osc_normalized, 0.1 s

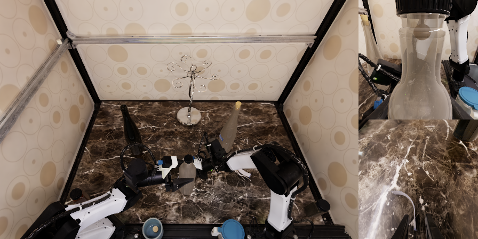R 263 20 31, -5 83 -56, 100 7 1, 24. L 178 24 225, 17 -98 -2, -98 -17 0, 64. Camera -127 54 899, 63 0 -77, 1 -100 0

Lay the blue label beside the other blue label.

[0.000, 0.000, 0.000, 0.000, 0.000, 0.000, 0.49, 0.000, 0.000, 0.000, 0.000, 0.000, 0.000, 0.52]
